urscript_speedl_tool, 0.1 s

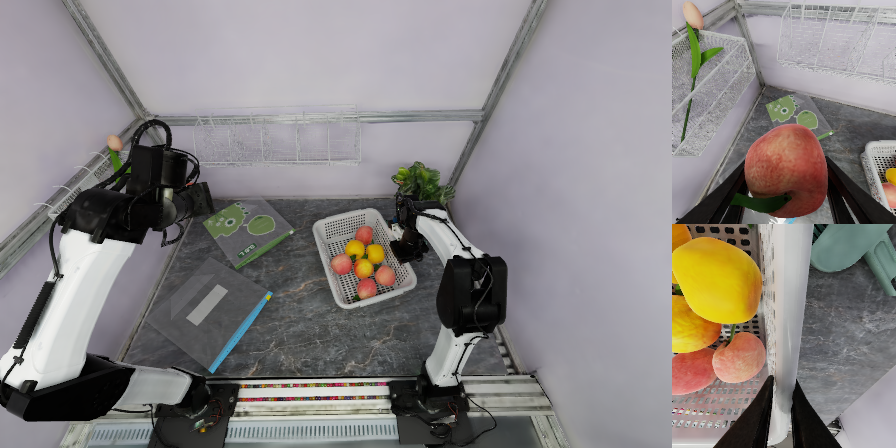R 220 690 413, 1 100 2, 95 -1 30, 19. L -344 400 406, -29 60 75, 94 4 33, 65. Camera 791, 0 77 64, 100 0 0

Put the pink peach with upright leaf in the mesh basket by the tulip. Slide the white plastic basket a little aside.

speedl(in_tool([0.000, 0.000, 0.000, 0.00, 0.01, 0.02]), a=5) # right
rq_move(215) # right
speedl(in_tool([0.159, -0.174, 0.090, 0.57, 0.43, -0.88]), a=5) # left
rq_move(85) # left
